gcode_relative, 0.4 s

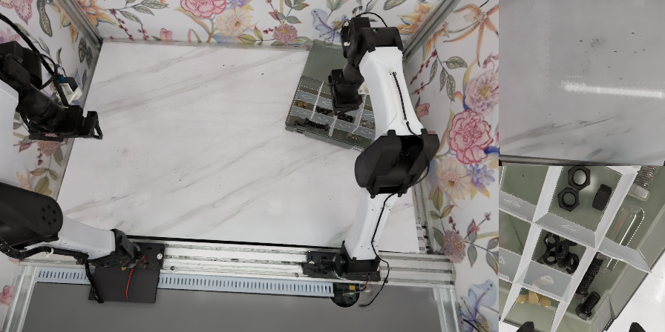R 446 -267 141, 5 -2 -100, -99 -12 -5, 59. L 280 403 198, -1 0 -100, 10 -100 0, 95. Camera 30 -35 792, 31 1 -95, 5 -100 0

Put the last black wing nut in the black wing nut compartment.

T1 G91 G1 X-40.7 Y-2.1 Z38.8 A-10.2 B-2.1 C30.4 S59.5
